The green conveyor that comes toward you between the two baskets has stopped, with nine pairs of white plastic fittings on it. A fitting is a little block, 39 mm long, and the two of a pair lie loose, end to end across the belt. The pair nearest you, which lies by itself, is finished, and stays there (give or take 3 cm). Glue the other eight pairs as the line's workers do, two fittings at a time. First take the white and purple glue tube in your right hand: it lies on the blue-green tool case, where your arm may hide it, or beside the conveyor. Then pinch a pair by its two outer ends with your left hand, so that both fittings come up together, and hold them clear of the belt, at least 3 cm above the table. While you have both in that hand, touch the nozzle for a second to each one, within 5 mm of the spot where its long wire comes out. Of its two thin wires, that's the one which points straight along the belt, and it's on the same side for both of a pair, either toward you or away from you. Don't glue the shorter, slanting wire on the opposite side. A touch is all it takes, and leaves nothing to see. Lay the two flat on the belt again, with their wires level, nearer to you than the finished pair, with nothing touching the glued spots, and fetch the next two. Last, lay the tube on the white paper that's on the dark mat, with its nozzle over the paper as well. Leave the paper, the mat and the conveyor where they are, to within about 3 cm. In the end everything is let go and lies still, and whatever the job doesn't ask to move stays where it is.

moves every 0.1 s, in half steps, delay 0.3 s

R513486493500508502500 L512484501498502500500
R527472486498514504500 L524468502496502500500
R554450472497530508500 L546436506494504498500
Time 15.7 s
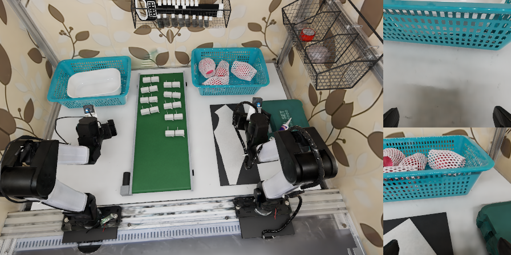C558 R557694386507528596600502492095 L399703375474552581596506527094

R580438460495542510500 L561404513494504496500
R605464448489552511488 L587410511488504495500
R617490443485558513488 L606436501478502496500
R622530438479556514482 L627482490470502498500
R618544435479554514488 L634508487468498497500
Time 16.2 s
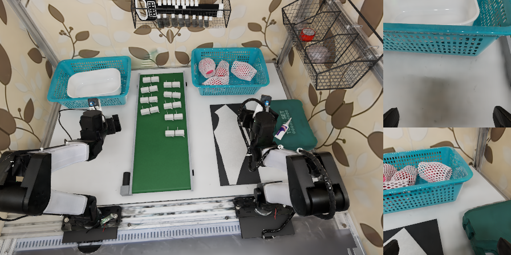C558 R564683381517525595598507480092 L409693377480554582598505521094

R597540444485544513487 L635524489468496499500
R574534452489536509493 L633522493470494500500
R541526469492522505500 L635510499476494500500
R522516482496512504500 L636502503478494498500
R511508489498506502500 L626502502480494498500
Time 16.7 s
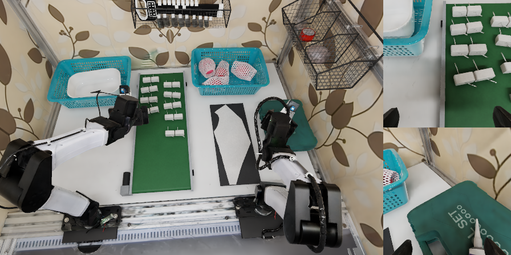C558 R587686371547534581584512447065 L445688379491567574600504508094

R509506491 L614504499480494500500
R507506493 L579506496484494503500
R504504494 L555506494488494505500
R504502494 L519508494490494505500
R504502496 L502506494494494505500
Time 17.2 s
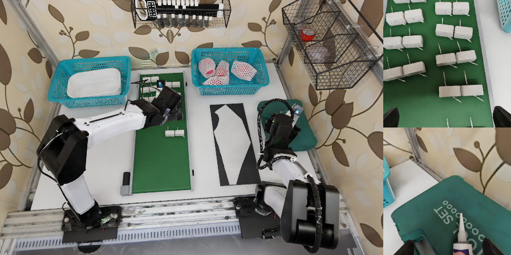C558 R589687369549536579582512444065 L473687381497574567600500504094

R504500496 L492504495496494504500
L494502498498496504500
hold
hold
hold
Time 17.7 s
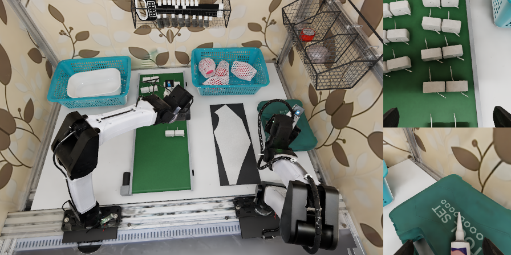C558 R589688368550537578581512443065 L478688380495578563600502506094

hold
hold
hold
hold
hold
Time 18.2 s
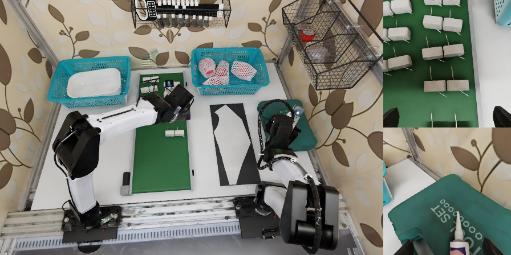C558 R589688368550537578581512442065 L478689380494578562600502506094

hold
hold
hold
R506516500492504501500
R512530501484506503500
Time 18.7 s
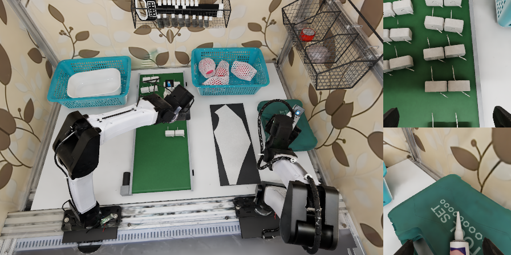C558 R590688368550537578581511442065 L477688380493578563600503507094

R516546499476506504495
R514542501478504504495
R509524507486502503500
R503514512490500501500
R501508512492500501500
R501506512494500501500
R501504512496500502500
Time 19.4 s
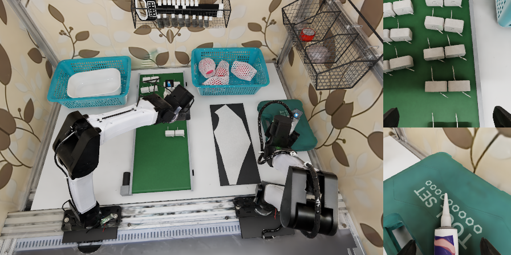C558 R592698366552550569579504438061 L477688380493578563600503507094

R501502512
R501502512498500500500
R501502512498500500500
R501502512498500500500
R501496514
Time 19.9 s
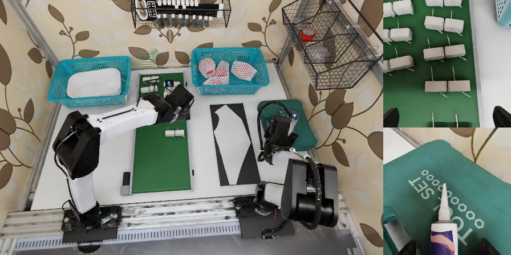C558 R592702365552554567578502438061 L477688380493578563600503507094

R501492514
R499492512
R499492512
R499492512
R501494510
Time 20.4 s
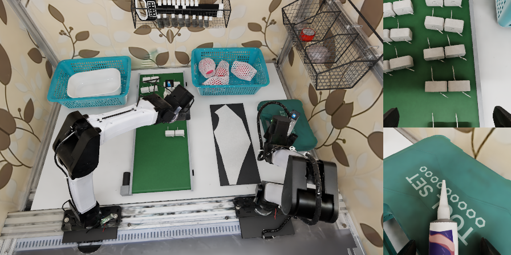C558 R592703365552555566578501438061 L477688380493578563600503507094

R501494506
R500496504
R500498502
hold
hold
hold
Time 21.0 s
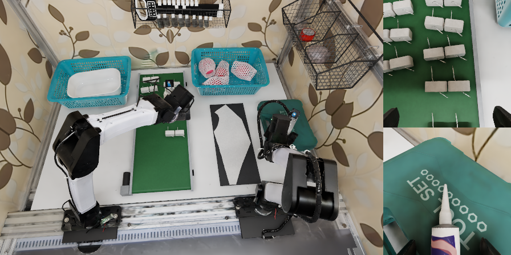C558 R592702366552555566578501438061 L477688380493578563600503507094

R500500500500500500460
R500500500500500500460
R500500500500500500460
R500500500500500500474
R500500500500498500475
R500500502500498500475
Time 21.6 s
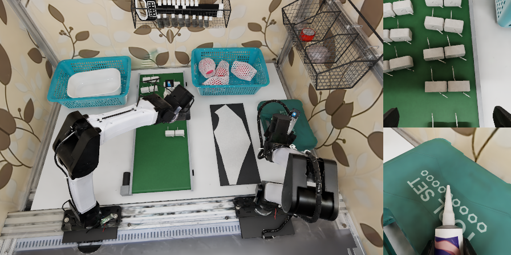C558 R592702366552555566578501438026 L477688380493578563600503507094

R498478502508498499490
R498458504516498497490
R498424506528498496490
R498402506537498495490
R479398506533482493490
R461404509525466492490
R437430511505444490490
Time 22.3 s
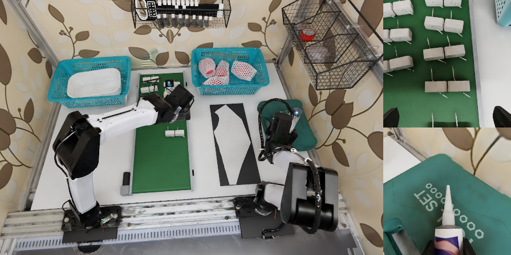C558 R592695367553547571578505438026 L477688380493578563600503507094

R420456515489430487490
R410474515479422486490
R403486512473416486490
R399488510473414486490
R397484508477412486490
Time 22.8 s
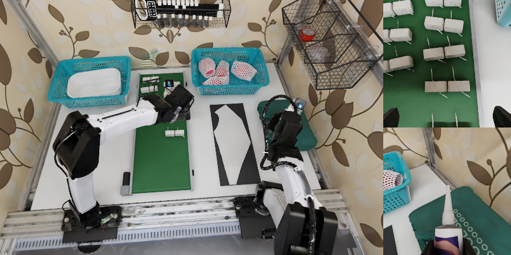C558 R585677369536535586591508459026 L477688380493578563600503507094

R395484503479410486490
R396486501479410486490
R394484497479410486490
R394482495481410486490
R394482491481410488490
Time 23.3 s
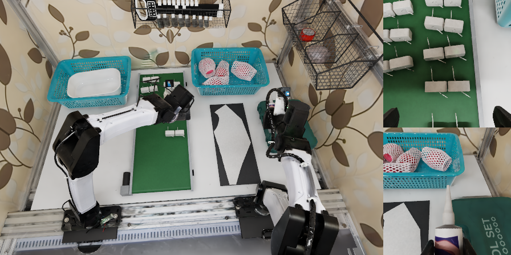C558 R570673372497546589600497505026 L477688380493578563600503507094

R391482487483408491490
R391482483483408491490
R391482479483410493490
R394482475481410492490
R396482471480410494490
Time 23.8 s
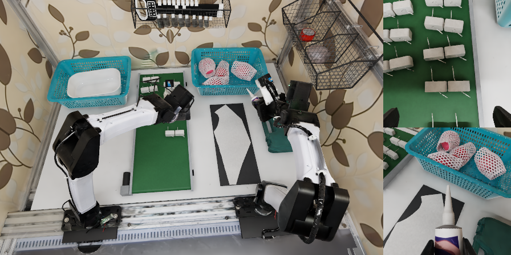C558 R553667376458560568582492557026 L477688380493578563600503507094

R400482468478412494490
R403482462478412496490
R411484459478418498490 L505500514506498495500
R421486455476426500490 L510500529511498489500
R436490451478440500490 L514510547517498483500
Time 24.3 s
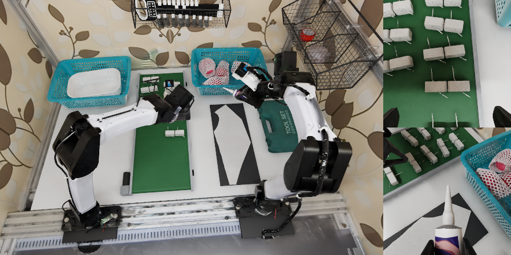C558 R538662379439569538546492588026 L477688380493578563600503507094

R448488452478450502490 L515522559522498482500
R466492451480466504490 L506542547513500489500
R478494456483478507490 L500554530502500498500
R485500459483488509490 L499538512
R487498465485492509490 L498522504
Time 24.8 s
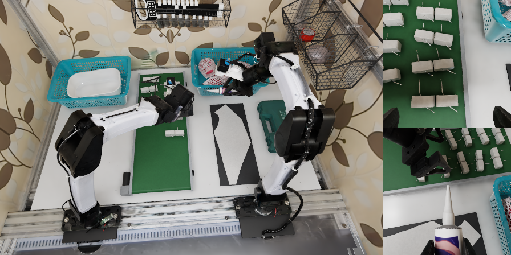C558 R527659380435575509509495599026 L481689386499572569600494507094

R486496471487494511490 L494508501
R486496473487494511490 L494506501
R486496477489496509490 L492506499
R489500483491496507490 L492508499
R493502489494498503490 L492508499
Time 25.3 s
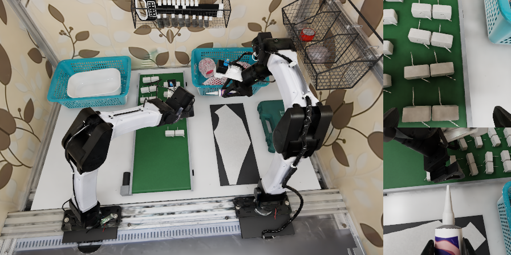C558 R526659376434575503503499600026 L482694389499572570600494507094

R496504496 L494502500
R500504498
R500506500
R500504502
hold
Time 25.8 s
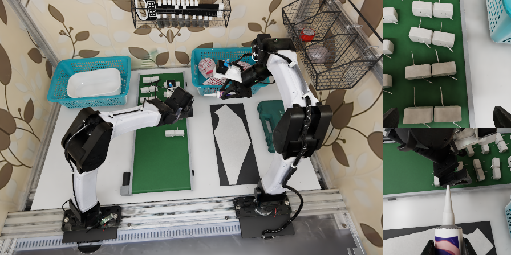C558 R524658374432573499501502600026 L481695389499572569600494507094

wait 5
L496510498498500502500
L490522497496498504500
L486534497494498505500
L484542499493498507500
L486550497491498507500
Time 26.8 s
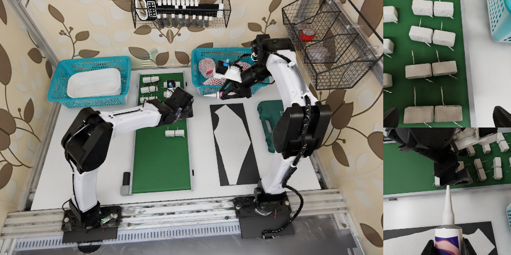C558 R524658374432573498501503600026 L480696389499573569600495507094

L490554497491498509500
L494550496491498507500
L496546496491500507500
L496540498494500505500
L496540498494500505500
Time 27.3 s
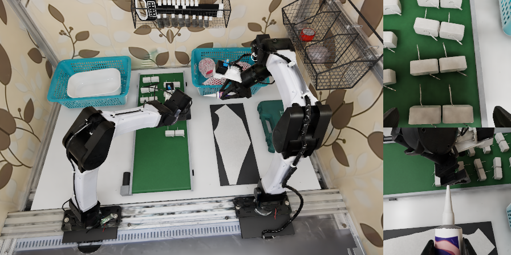C558 R524658374432573498501503600026 L478700389496575567600498508094

L496538498494500505500
L496540496493500507500
L494540496493500507500
L496538496494500505500
L496532496494500505500
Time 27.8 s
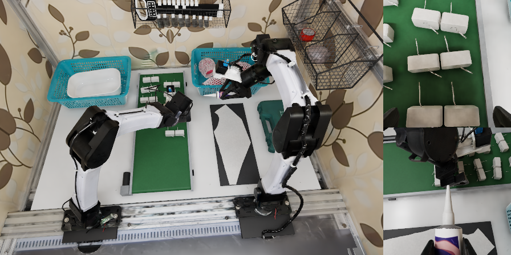C558 R524658374432573499501503600026 L478704388495576565600500508094

L496528498496500506500
L498524498496500504500
L496524498496500504500
L496524498496498504500
L498522498
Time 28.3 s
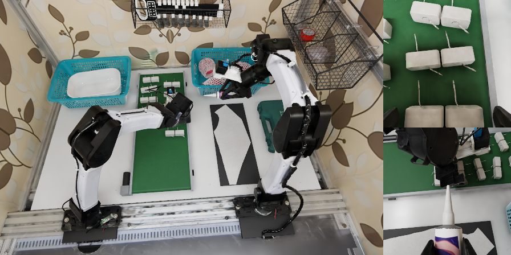C558 R524658374432573499501503600026 L478705388494576564600501508094

L498512498
hold
L500494500
L500494500
L500494500
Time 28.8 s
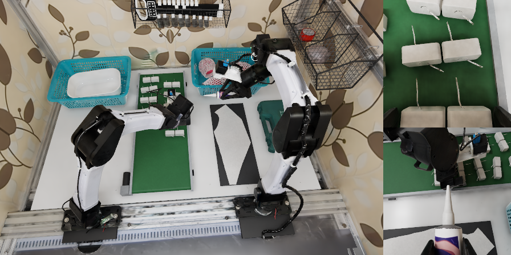C558 R524658374432573499501503600026 L477709388493578562600503508094

L500494500
L500494502
L502494502
L502494502
L502494502
L502494502
L502494502
L502494500
L502494500
L502494500
L502494502
L502494502
L502494502
L502494502
L500494502
L500496502
L500496500
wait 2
L500498500500502500466
L500496500500502500466
L500498500500502500483
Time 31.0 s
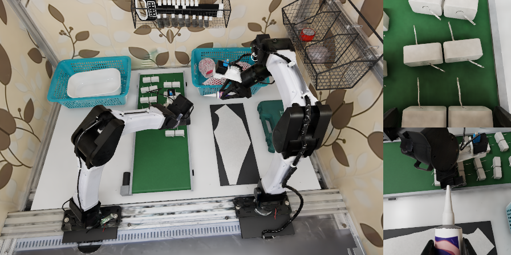C558 R524658374432573499501503600026 L477709388492578562600503509094

L502498498500502500484
L502498498500502500484
L502498500500502500485
L502478500504500496490
L504460502506500495490
L504430504513500489490
L504412504515500485490
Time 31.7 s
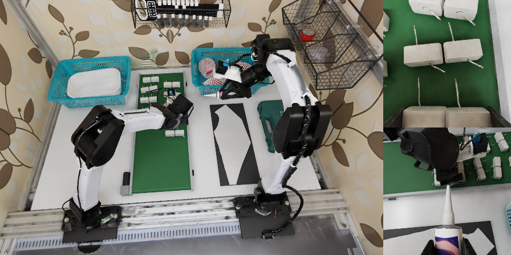C558 R524658374432573499501503600026 L477709388492578563600503509076

L504402500522506482490
L502404494526514482490
L503436482532530483490
L510462477540544483490
L514480475544554484490
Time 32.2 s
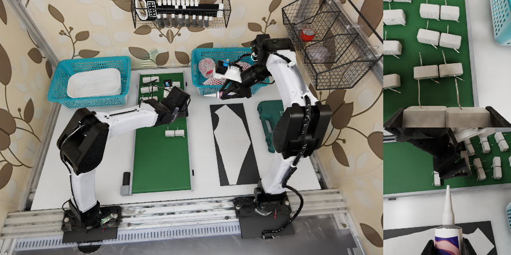C558 R524658374432573499501503600026 L478692389500571571599493508076

L522476482550560482490
L529456486556564477490
L535442485560566475490
L538432481564568473490
L538428475565568471490
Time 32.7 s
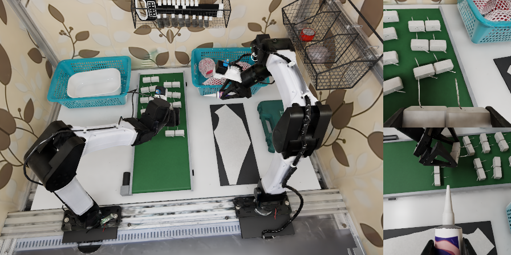C558 R524658374432573499501503600026 L475689381527553580596486477076

L535430467567570471490
L533434461564570473490
L530448456560568477490
L528460450556564481490
R489500493500496500490 L524464452547554484490
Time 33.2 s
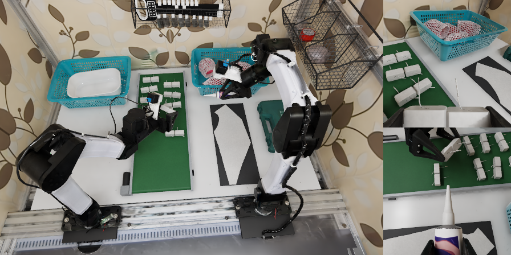C558 R524658374432573499501503600026 L476682378557525578582486445076

R475500486500492500490 L520472453539546487490
R452500472500482500490 L515480461527534492490
R435500464502476500490 L510492471516522495490
R432506472502472500490 L508504477508516499490
R435514483502472500490 L505514484504510500490
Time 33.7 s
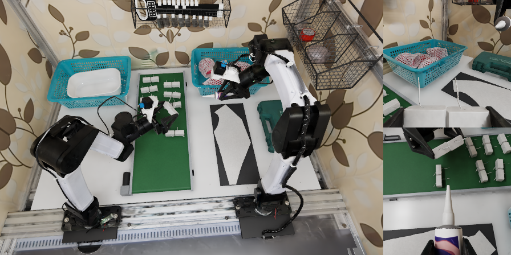C558 R521659373432573495497503600026 L479674374580497560560497420076

R450520500502476500490 L503520486502508502490
R459516509504478502490 L503522488500506502490
R477502510506486502490 L501522490
R489492507508492503490 L500514494
R498486504506496502490 L498504498
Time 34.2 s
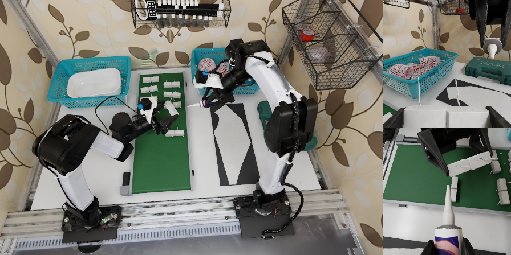C558 R509662368434573482481506598026 L480673372583494556556500417076

R498484504506496502490
R498484504506496502490
R498488502504496502490
R500492498
R500498498
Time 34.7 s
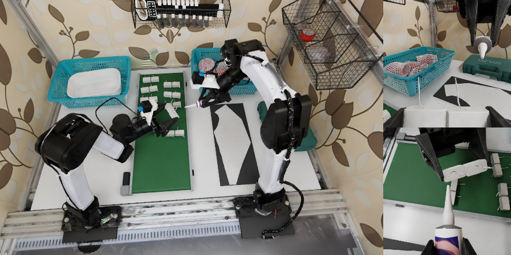C558 R507663369435573481477504597026 L480674371584494555555500416076

hold
hold
hold
hold
hold
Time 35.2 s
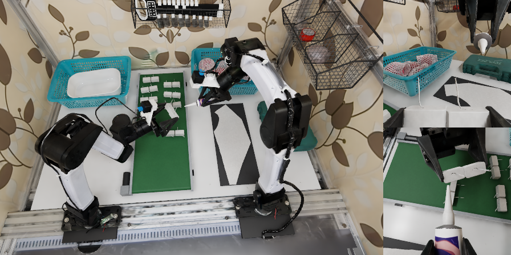C558 R507662369435573481475503597026 L480675371584494555555500416076

R492502501
R484508503498496500490
R476514502498494500490
R470518504496494500490
R480514500
R482510504498496500490
R484506505
R482508504500496500490
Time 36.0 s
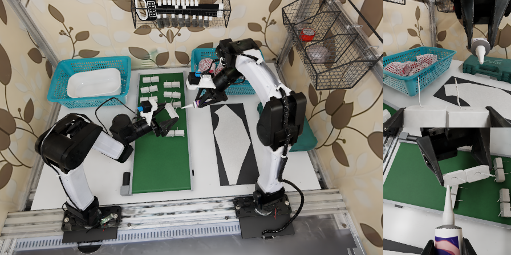C558 R503665369436573477472505596026 L480675371584494555555500416076

R486508501
R486508503
R486508503498498500490
R484510503
R486510503498498500490
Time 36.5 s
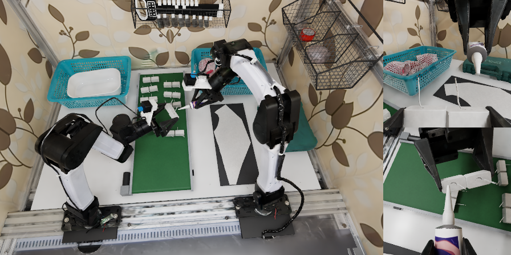C558 R501666370437573475469506595026 L480675371584495555555500416076

R490508501
R494504503
R496500504
R496500502
R496500502
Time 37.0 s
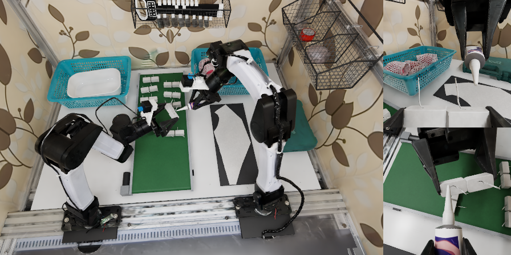C558 R499668370438573473468508594026 L480675371584495555555500416076

hold
hold
hold
hold
hold
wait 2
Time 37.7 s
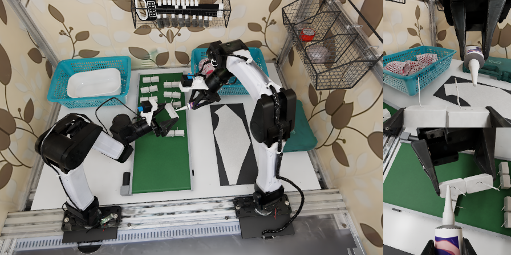C558 R498668370438573473468507594026 L480675371584495555555500416076

hold
R498506502
R494510505
R493516507498498500490
R491518507496498500490
R495518508496498498490
R496514506496498498490
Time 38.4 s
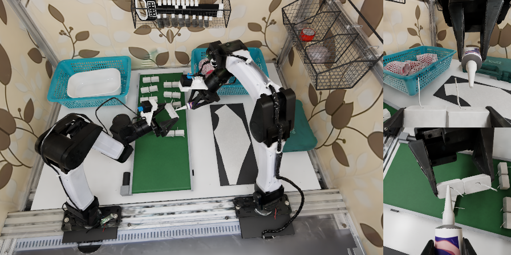C558 R498669370437573473468507594026 L480675371584495555555500416076

R498510504
R500510502498498498490
R502510500496500498490
R502510500
R502512500496500498490
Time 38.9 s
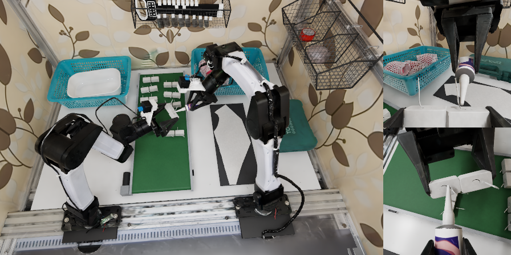C558 R496673372439573470467511594026 L480675371584495555555500416076

R502508500
R502506500
R502504500
R502504500 L502496500
L502496500
